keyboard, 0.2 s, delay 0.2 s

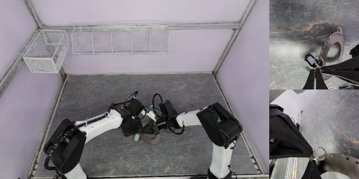R 39 801 368, -91 32 -27, 8 76 64, 2. L 7 789 366, 28 95 13, 92 -31 26, 2. Camera 871, 0 77 64, 100 0 0

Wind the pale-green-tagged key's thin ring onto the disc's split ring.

R> k2 e1 x2 L> s1 i4 q1 j1 x2
